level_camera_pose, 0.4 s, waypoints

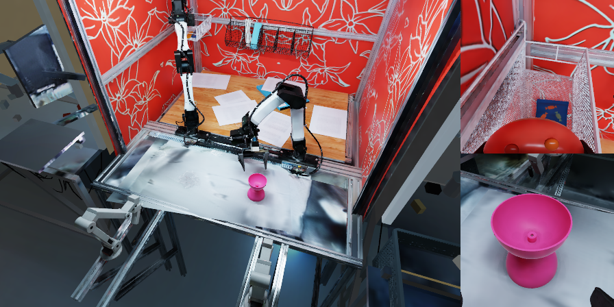R 114 935 888, 8 39 -92, -100 1 -9, 95. L -255 569 1772, 13 29 95, 99 -3 -12, 64. Camera 1031, 0 69 72, 100 0 0
R529734472508539408400501491095 L436642693513529595599497488064

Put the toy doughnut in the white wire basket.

R529734472508539408400501492096 L437646698512532594599499488023
